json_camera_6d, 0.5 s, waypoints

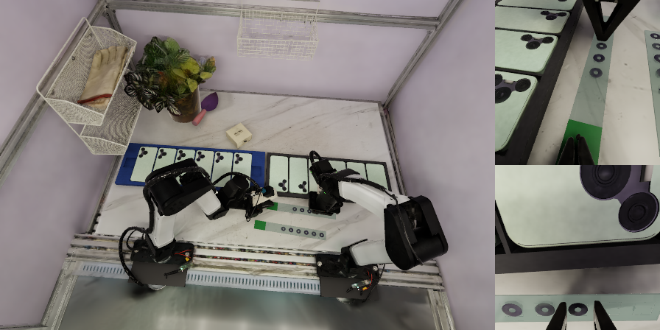R 256 166 953, -2 49 87, 99 14 -5, 21. L 83 144 962, 86 16 48, 10 87 -47, 2. Camera 919, 2 -49 -87
{"right": {"position": [0.256, 0.166, 0.953], "rotation": [0.147, -0.860, 0.489, 0.989, 0.140, -0.051], "gripper": 0.021}, "left": {"position": [0.083, 0.144, 0.962], "rotation": [0.500, -0.458, -0.735, 0.103, 0.874, -0.475], "gripper": 0.002}}

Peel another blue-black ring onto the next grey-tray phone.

{"right": {"position": [0.255, 0.165, 0.953], "rotation": [0.147, -0.861, 0.488, 0.989, 0.141, -0.048], "gripper": 0.006}, "left": {"position": [0.078, 0.149, 0.967], "rotation": [0.523, -0.468, -0.712, 0.108, 0.865, -0.489], "gripper": 0.002}}
